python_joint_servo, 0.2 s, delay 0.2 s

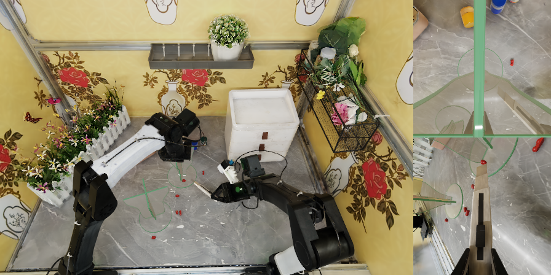R joints 14 85 40 -19 -44 6, 260 -120 88, 12 75 -65, 39 -64 -66, 25. L joints -42 125 124 -77 -9 -36, 372 16 169, 26 -1 -97, -7 -100 0, 5. Camera -138 -71 894, 64 -2 -76, -2 -100 1
right.servo_j([0.245, 1.480, 0.697, -0.336, -0.774, 0.106])
right.gripper.move(0.025)
left.servo_j([-0.727, 2.185, 2.160, -1.339, -0.156, -0.625])
left.gripper.move(0.005)

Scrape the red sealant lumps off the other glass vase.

right.servo_j([0.249, 1.489, 0.697, -0.336, -0.773, 0.106])
right.gripper.move(0.000)
left.servo_j([-0.726, 2.171, 2.087, -1.283, -0.154, -0.623])
left.gripper.move(0.000)
